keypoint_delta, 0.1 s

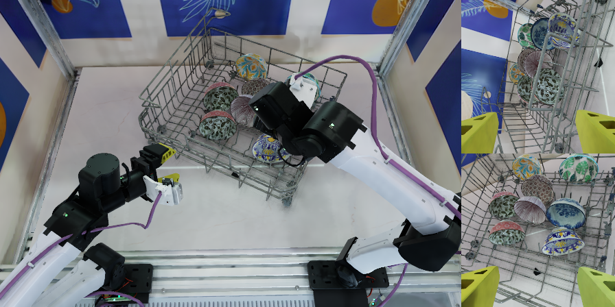R 104 604 456, -4 67 74, 94 27 -20, 59. L -139 683 383, 68 34 65, 4 87 -50, 59. Camera 938, -1 86 52, 100 1 0

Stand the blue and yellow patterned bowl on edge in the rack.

R498499501497498502506499500 L500498502500504500499496504
